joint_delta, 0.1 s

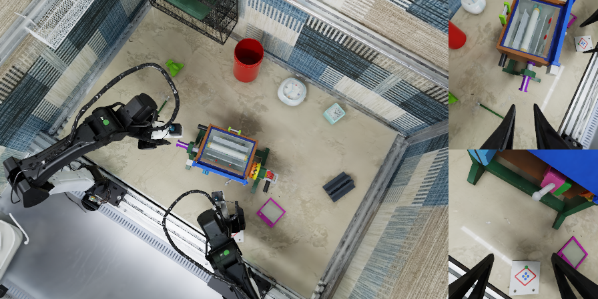R joints 61 56 31 -37 19 14, 162 -132 87, 49 22 -84, 62 -77 16, 90. L joints -21 74 67 -58 20 35, 257 143 198, 25 -46 -85, -87 -48 1, 27. Camera 163 -126 1189, 16 9 -98, 53 -85 0

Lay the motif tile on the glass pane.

R461511540391440491501 L559473509479526472499
